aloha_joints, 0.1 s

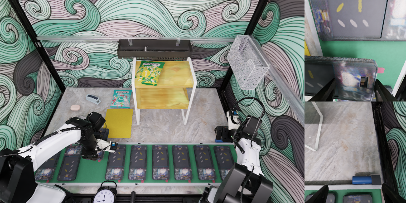R joints -32 75 46 -24 -22 -25, 314 -433 142, 69 1 -72, 0 -100 -1, 90. L joints -23 83 57 -63 -1 66, 216 209 95, 2 2 -100, -100 1 -2, 59. Camera -130 -60 887, 65 -1 -76, 0 -100 1
[-0.408, 1.453, 0.988, -1.102, -0.015, 1.149, 0.64, -0.566, 1.302, 0.804, -0.417, -0.382, -0.435, 0.97]

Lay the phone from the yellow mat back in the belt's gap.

[-0.482, 1.177, 0.794, -1.157, -0.019, 1.065, 0.20, -0.566, 1.302, 0.804, -0.417, -0.382, -0.435, 0.97]
